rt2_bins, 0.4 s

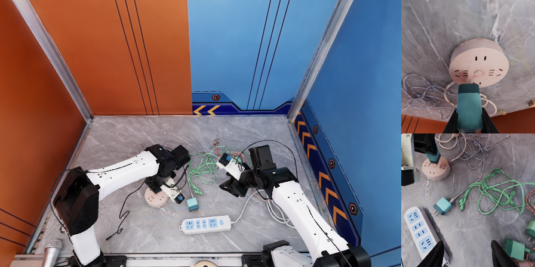R 249 -155 172, 34 61 -72, 87 -50 -2, 57. L 274 109 103, 21 27 -94, -76 66 2, 25. Camera -124 -61 875, 65 0 -76, 0 -100 0

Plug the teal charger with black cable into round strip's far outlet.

0 128 128 127 128 129 127 100 130 127 120 127 126 127 218
